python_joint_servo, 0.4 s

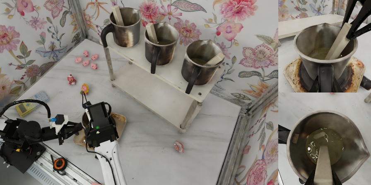R joints 51 83 66 -40 -7 -12, 220 -5 166, 24 50 -83, 91 -42 1, 23. L joints -67 44 6 19 -27 -10, 179 87 127, 75 -59 -30, -62 -79 0, 18. Camera 51 -301 880, 47 28 -84, 51 -86 0
right.servo_j([0.890, 1.444, 1.155, -0.697, -0.127, -0.208])
right.gripper.move(0.023)
left.servo_j([-1.177, 0.767, 0.106, 0.324, -0.476, -0.169])
left.gripper.move(0.018)

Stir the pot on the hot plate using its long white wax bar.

right.servo_j([0.889, 1.448, 1.152, -0.684, -0.124, -0.209])
right.gripper.move(0.000)
left.servo_j([-1.168, 0.772, 0.117, 0.296, -0.474, -0.169])
left.gripper.move(0.000)
